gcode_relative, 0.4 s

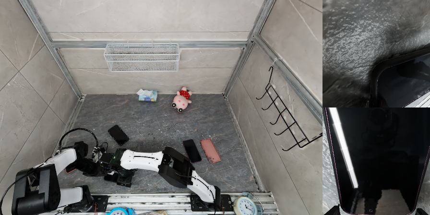R 119 107 28, 0 -2 -100, 98 -18 0, 72. L 137 252 16, -9 -50 -86, -14 -85 51, 13. Camera -117 -57 888, 64 -1 -77, -1 -100 0

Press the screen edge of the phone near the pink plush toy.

T1 G91 G1 X-0.2 Y-0.9 Z-3.8 A0.0 B0.0 C0.0 S71.3
T2 G91 G1 X-1.3 Y-0.4 Z-0.8 A0.0 B0.0 C0.0 S13.0
